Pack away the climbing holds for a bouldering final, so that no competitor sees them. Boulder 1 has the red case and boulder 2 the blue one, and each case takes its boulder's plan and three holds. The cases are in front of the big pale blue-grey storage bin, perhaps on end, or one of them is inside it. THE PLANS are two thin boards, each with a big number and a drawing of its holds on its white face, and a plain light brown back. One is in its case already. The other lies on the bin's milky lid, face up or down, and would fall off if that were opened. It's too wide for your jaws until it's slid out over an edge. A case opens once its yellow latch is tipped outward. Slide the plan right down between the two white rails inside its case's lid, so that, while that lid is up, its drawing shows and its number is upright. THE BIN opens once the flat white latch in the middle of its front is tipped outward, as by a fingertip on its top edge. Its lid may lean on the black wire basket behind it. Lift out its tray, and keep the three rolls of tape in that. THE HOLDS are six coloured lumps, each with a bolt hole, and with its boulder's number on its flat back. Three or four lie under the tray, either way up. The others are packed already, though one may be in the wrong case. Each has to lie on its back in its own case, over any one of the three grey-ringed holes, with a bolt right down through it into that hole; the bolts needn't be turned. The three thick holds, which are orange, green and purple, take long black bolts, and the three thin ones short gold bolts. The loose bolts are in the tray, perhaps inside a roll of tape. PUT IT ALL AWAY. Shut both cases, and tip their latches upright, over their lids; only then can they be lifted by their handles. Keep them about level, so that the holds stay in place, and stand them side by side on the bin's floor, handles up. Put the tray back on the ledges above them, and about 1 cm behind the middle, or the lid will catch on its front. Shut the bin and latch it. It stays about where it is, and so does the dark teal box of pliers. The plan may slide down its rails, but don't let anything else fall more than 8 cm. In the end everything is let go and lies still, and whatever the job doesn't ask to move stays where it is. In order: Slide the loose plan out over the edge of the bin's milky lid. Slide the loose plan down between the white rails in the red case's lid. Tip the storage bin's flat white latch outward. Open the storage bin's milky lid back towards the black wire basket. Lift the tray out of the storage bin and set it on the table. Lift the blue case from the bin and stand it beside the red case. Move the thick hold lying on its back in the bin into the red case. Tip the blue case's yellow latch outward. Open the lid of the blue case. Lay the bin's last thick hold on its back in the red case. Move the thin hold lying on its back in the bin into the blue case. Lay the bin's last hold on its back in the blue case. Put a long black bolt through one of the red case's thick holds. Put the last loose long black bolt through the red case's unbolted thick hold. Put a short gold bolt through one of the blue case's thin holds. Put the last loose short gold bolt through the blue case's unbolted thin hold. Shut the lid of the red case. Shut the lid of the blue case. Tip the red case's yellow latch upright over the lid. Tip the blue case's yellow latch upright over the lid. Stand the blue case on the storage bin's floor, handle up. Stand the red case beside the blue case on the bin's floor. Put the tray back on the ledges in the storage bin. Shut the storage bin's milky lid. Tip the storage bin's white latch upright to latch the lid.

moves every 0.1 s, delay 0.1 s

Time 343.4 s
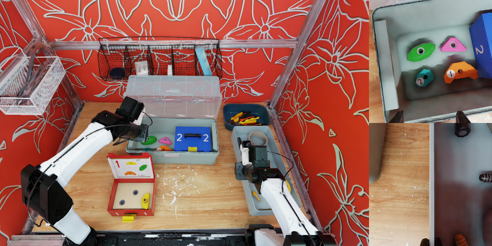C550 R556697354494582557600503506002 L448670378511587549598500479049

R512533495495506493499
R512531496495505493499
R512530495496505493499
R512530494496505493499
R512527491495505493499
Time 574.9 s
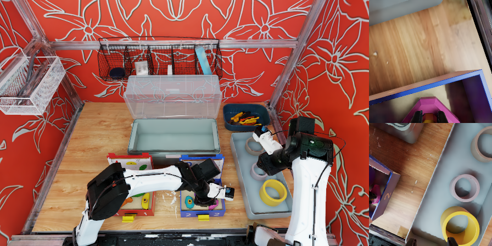C550 R562656337481591537590501544025 L525707322550586489474503403015

L499504500
L500504500
L500504500
L500504500
L499504500
L499504500
L499504500
L499504500
L500504500
L500504500499501500515
L499504500499500500515
L499504500499501500513
L496503497
L495503497499501503500
L495503496499500503500
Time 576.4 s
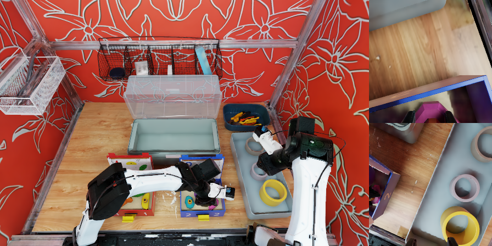C550 R562656337481591537590501544025 L527707323552584489474504403029

L495492497499500503500
L494481498499500503500
L494465499
L495449500499498501500
L491435506500491497500
L483425510501483495500
L471422515501477495500
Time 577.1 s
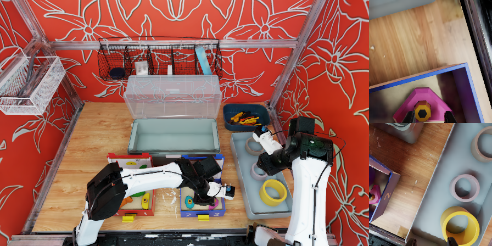C550 R562656337481591537590501544025 L522702321545588487477497403029

L464422521501472494500
L457432525500470496496
L453441525500469497500
L451446524500469498493
L449446523500469497495
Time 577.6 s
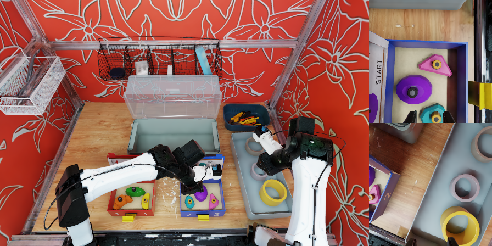C550 R562656337481591537590501544025 L508680327549587500508496400025

L448445524500469496493
L446446524500469496500
L449451522501471496494
L453454520502473496500
L461457517503477495500
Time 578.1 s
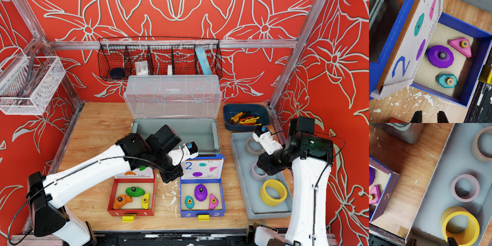C550 R562656337481591537590501544025 L489668335545588513542493410015

L462456518504478494500
L462454520505478494500
L464454519506479494500
L462455520506479494494
L459458520506478494494
